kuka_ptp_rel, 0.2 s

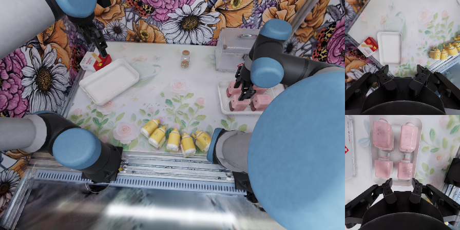R joints -196 -109 141 -122 -91 65, 316 -257 119, -1 -1 -100, -99 -16 1, 60. L joints -205 -116 116 -89 -89 17, 330 304 304, -1 3 -100, -66 -75 -1, 85. Camera -120 10 689, 47 3 -88, 7 -100 0

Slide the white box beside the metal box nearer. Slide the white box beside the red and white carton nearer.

R: PTP_REL {A1 0.73, A2 0.21, A3 -0.48, A4 0.25, A5 -0.18, A6 0.18}
